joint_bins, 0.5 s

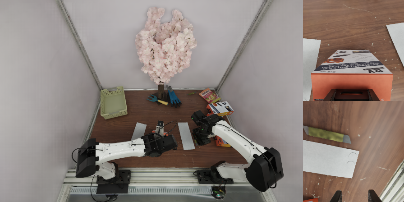R joints 26 74 57 -73 0 99, 180 -219 116, -1 0 -100, -96 -28 1, 35. L joints -74 83 64 -47 -38 -55, 191 26 170, 68 -12 -73, -18 -98 -1, 39. Camera -120 59 887, 64 2 -77, 0 -100 -2

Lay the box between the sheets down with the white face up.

128 128 128 128 128 128 98 91 141 105 129 118 76 101
